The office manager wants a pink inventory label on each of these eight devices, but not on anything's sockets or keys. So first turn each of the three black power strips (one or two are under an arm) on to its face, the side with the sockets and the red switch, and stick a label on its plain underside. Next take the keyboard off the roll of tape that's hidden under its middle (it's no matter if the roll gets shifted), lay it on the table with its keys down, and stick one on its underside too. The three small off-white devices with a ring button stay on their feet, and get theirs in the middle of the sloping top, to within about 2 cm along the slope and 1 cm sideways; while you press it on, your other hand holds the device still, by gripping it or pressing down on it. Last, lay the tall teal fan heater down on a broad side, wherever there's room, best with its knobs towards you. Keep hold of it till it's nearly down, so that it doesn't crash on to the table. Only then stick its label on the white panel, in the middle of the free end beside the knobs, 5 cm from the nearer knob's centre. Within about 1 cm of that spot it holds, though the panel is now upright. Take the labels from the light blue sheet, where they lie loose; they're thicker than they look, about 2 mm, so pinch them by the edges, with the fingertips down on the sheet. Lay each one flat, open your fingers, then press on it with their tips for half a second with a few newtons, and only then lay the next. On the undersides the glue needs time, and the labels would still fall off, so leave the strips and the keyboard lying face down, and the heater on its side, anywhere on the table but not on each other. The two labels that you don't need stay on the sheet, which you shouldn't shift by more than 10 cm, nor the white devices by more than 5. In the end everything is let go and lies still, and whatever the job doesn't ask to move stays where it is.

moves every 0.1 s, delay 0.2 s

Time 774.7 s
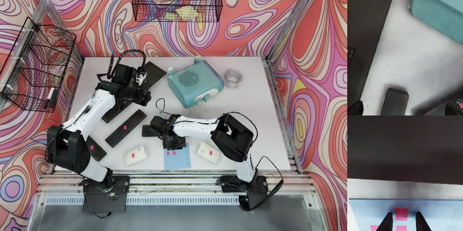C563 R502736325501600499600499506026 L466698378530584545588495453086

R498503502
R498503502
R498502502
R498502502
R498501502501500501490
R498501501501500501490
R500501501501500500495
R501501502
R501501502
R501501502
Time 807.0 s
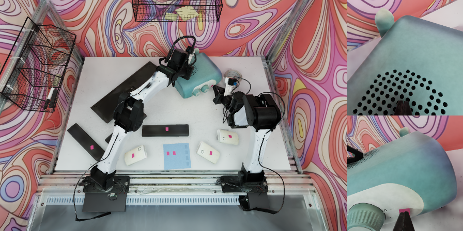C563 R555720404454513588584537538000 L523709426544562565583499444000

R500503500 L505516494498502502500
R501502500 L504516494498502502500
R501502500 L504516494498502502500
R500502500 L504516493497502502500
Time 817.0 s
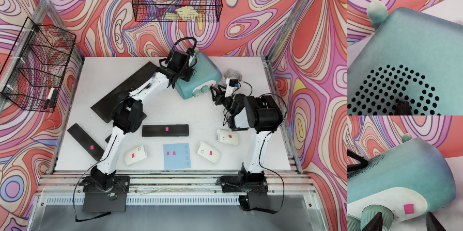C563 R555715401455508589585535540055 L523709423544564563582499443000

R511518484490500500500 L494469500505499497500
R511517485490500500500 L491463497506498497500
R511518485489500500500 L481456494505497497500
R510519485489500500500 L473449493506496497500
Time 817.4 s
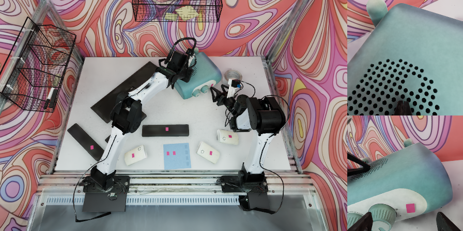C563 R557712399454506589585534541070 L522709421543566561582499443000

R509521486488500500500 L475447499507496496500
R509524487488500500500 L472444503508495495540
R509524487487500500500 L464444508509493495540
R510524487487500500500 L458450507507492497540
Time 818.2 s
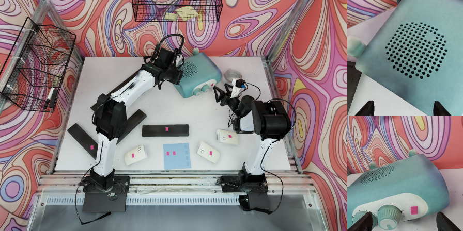C563 R559706395454502589585532543070 L504700410536575556585498448066

R508532488485500501500 L474461509509493497500
R508532489484500501500 L477464509509494497500
R507531489484500501500 L477466508508494497500
R507530489485501501500 L478463510509494497500
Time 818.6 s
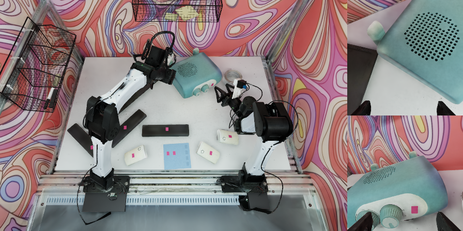C563 R560705394454502589585531543070 L495697407532577555588498452070

R507531489485501501500 L481462512510494497500
R507534489484501501500 L484464512511495496500
R507533490484501501500 L486465513511495496500
R507531491485501501500 L485466514511495497500
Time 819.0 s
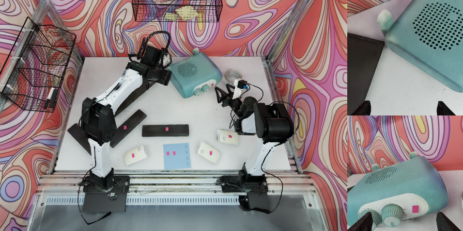C563 R560704393454502589585531543070 L490696404529579553589498454070

R507532491484501501500 L486465515511495496500
R507533491484501501500 L486465515512495496500
R507534491484501501500 L489465516512496496500
R506531492485500501500 L492465517512496496500
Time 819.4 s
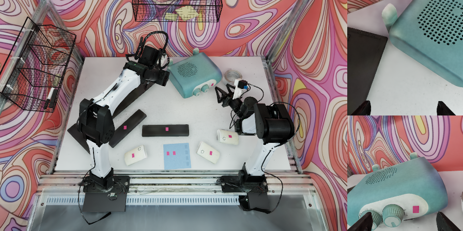C563 R561704392454502589585531543070 L487696403528581552589498455070

R504528494487500501500 L494466518513496496500
R503527494487500501500 L495465519513496496500
R502525495488500500500 L495465519513496496500
R501520496490500500500 L495465519513496496500
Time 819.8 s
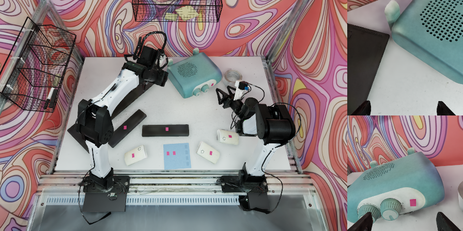C563 R562706391455505589585533541070 L486696402527581552590498456070

R501514498493500500500 L496466519513497496500
R501508498496500500500 L499471517511498496500
R500504499 L501479514509498497500
L502489509505499498500
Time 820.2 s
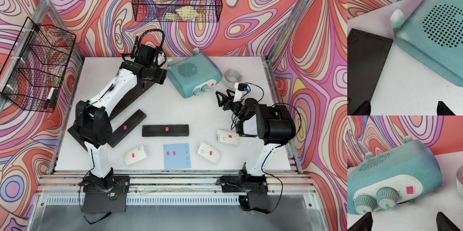C563 R562711390455513588585537538070 L484691404528578556590498457070

L501497504
R500498501
R500498501
R500498500 L501502500
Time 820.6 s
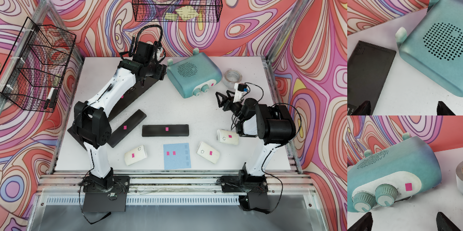C563 R562712390455514588585538537070 L485687407529573561591499458070

R500498501 L500502500
R500498501 L500503500
R500498500 L500504499
R500498500 L500504499
R500498501 L500504499
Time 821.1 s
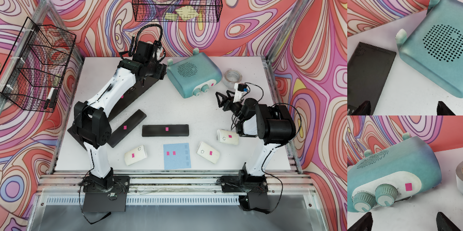C563 R562712390455514588585538538070 L485686407529573562591499458070

L500504499
L500504499
L500504499
L500504499
L500504499
L500504499
L500504499
L500504499
L500504499
L500503500
L500503500
L500503500
L500503500
L501503500
L500502500
L500502500
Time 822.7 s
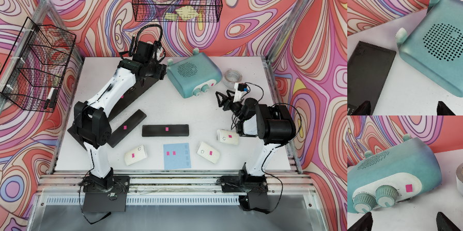C563 R562712390454514588585538538070 L485686407529573561591499458070

done
